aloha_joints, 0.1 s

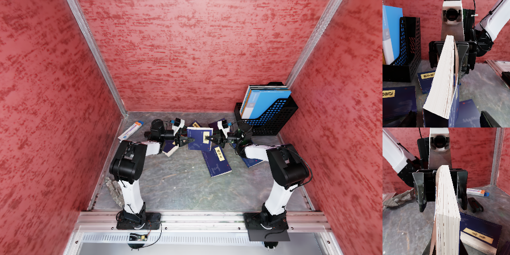R joints 17 107 52 54 -67 4, 361 -33 220, 11 99 -1, 99 -11 -6, 15. L joints -12 110 56 56 78 -6, 365 50 219, -1 -100 0, -100 1 6, 58. Camera -119 62 883, 63 -1 -78, 0 -100 1
[-0.215, 1.920, 0.986, 0.979, 1.353, -0.105, 0.65, 0.292, 1.864, 0.913, 0.945, -1.164, 0.075, 0.17]

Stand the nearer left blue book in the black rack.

[-0.123, 1.894, 0.948, 0.986, 1.436, -0.101, 0.66, 0.375, 1.716, 0.816, 0.929, -0.841, 0.073, 0.00]
